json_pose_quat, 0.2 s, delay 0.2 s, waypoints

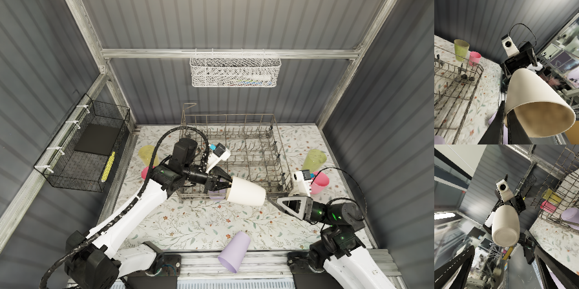R 125 -110 318, 22 96 19, 50 6 -86, 93. L 182 13 319, -17 -96 -22, -85 3 52, 5. Camera -118 68 884, 63 -1 -77, -2 -100 0
{"right": {"position": [0.125, -0.110, 0.318], "rotation": [0.723, -0.629, -0.083, -0.273], "gripper": 0.093}, "left": {"position": [0.182, 0.013, 0.319], "rotation": [0.570, 0.649, -0.437, 0.251], "gripper": 0.005}}

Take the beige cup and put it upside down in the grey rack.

{"right": {"position": [0.127, -0.098, 0.320], "rotation": [0.720, -0.635, -0.082, -0.269], "gripper": 0.094}, "left": {"position": [0.182, 0.014, 0.318], "rotation": [0.565, 0.651, -0.440, 0.252], "gripper": 0.000}}
